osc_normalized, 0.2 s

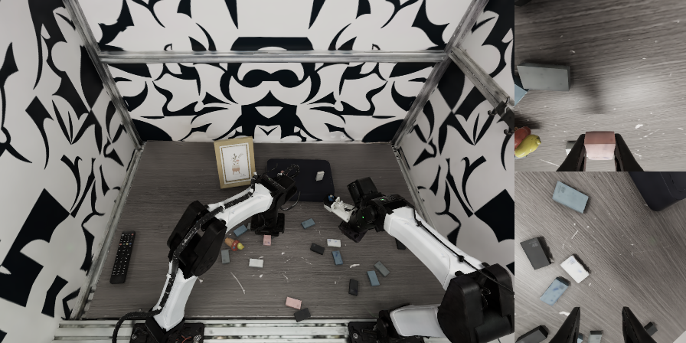R 284 -234 110, 29 2 -96, 72 -66 20, 36. L 285 19 53, -7 -2 -100, -11 -99 3, 23. Camera -112 65 900, 62 -1 -79, -1 -100 1

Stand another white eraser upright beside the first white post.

[-0.008, 0.020, -0.018, -0.037, 0.041, 0.063, 0.21, 0.063, -0.020, 0.068, -0.042, -0.127, -0.024, 0.72]
